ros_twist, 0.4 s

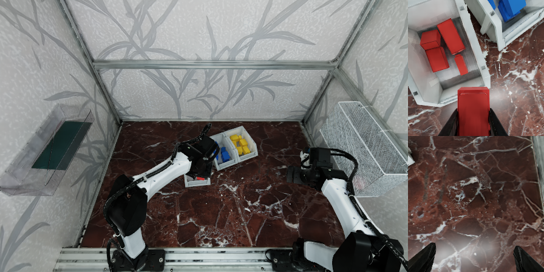R 294 -356 137, 47 -9 -88, -18 -98 0, 91. L 318 62 131, 29 -13 -95, -22 -97 7, 31. Camera -106 58 904, 63 0 -78, 0 -100 0

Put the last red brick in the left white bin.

right_twist: {linear: {x: 0.000, y: 0.000, z: 0.000}, angular: {x: 0.00, y: 0.00, z: 0.00}}
right_gripper: {position: 0.093}
left_twist: {linear: {x: 0.049, y: 0.032, z: -0.030}, angular: {x: 0.17, y: 0.06, z: 0.41}}
left_gripper: {position: 0.000}
